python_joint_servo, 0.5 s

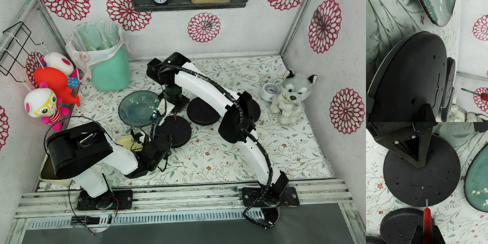R joints 49 136 141 -95 -1 -93, 298 44 149, 5 4 -100, 61 79 6, 9. L joints -60 93 16 44 -35 -108, 247 72 45, 84 -31 -44, 40 -19 90, 0. Camera -198 -1 832, 55 1 -84, -1 -100 -2
right.servo_j([0.854, 2.367, 2.469, -1.653, -0.017, -1.626])
right.gripper.move(0.009)
left.servo_j([-1.042, 1.624, 0.279, 0.775, -0.602, -1.876])
left.gripper.move(0.000)

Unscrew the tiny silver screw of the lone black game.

right.servo_j([0.846, 2.354, 2.438, -1.656, -0.046, -1.019])
right.gripper.move(0.000)
left.servo_j([-1.046, 1.621, 0.274, 0.918, -0.604, -1.887])
